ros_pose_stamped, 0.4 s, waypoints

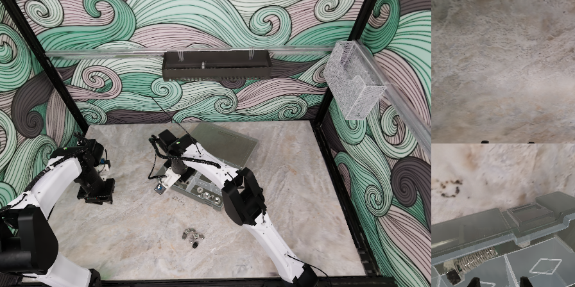R 401 82 63, 21 20 -96, 57 77 28, 31. L 271 311 117, -2 0 -100, 5 -100 0, 31. Camera -131 -66 881, 65 0 -76, -2 -100 -2
right_pose: {position: {x: 0.4007, y: 0.0824, z: 0.0629}, orientation: {x: 0.313, y: 0.938, z: 0.129, w: 0.066}}
right_gripper: {position: 0.0315}
left_pose: {position: {x: 0.2711, y: 0.3108, z: 0.1168}, orientation: {x: -1.000, y: -0.023, z: 0.008, w: 0.001}}
left_gripper: {position: 0.0307}

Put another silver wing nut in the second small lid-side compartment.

right_pose: {position: {x: 0.3382, y: 0.0702, z: 0.0940}, orientation: {x: 0.343, y: 0.931, z: 0.116, w: 0.049}}
right_gripper: {position: 0.0305}
left_pose: {position: {x: 0.2710, y: 0.3109, z: 0.1167}, orientation: {x: -1.000, y: -0.023, z: 0.008, w: 0.001}}
left_gripper: {position: 0.0300}
